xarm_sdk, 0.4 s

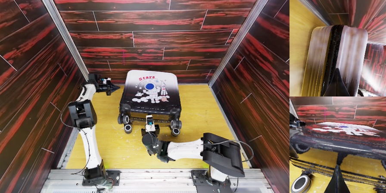R 281 37 167, 99 10 -12, 10 -99 2, 0. L 553 262 167, 36 -87 -34, 16 -30 94, 0. Camera -46 58 797, 63 0 -78, 0 -100 -1
right.set_servo_cartesian([281.0, 37.1, 166.8, 173.0, -82.9, 12.7])
right.set_gripper_position(0)
left.set_servo_cartesian([553.3, 261.7, 167.0, 109.8, 1.6, 23.3])
left.set_gripper_position(0)

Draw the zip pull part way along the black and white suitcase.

right.set_servo_cartesian([287.4, 45.0, 169.9, 170.1, -83.4, 15.1])
left.set_servo_cartesian([553.2, 261.8, 169.4, 109.7, 1.2, 23.2])
